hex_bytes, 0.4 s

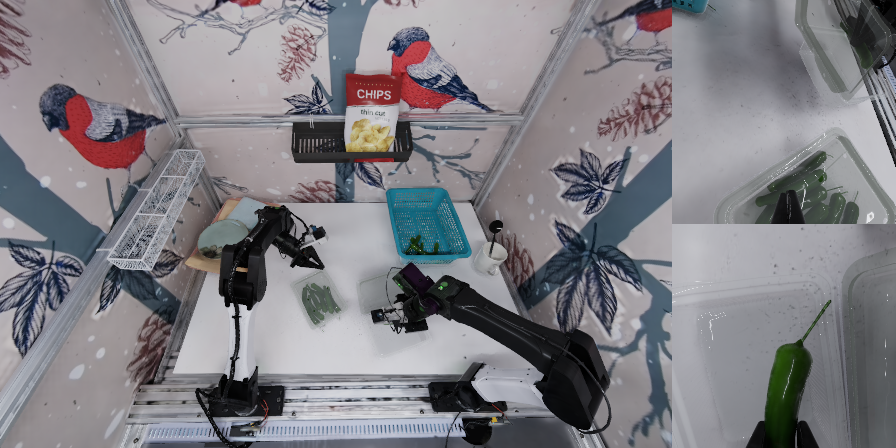R 182 797 293, -25 96 10, -15 -14 98, 15. L -53 774 463, 80 52 -31, -9 -41 -91, 0. Camera 898, 0 77 64, 100 0 0

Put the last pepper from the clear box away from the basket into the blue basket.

7F481C7EE8077FA7EBDD181780181F7FA80381DFFF
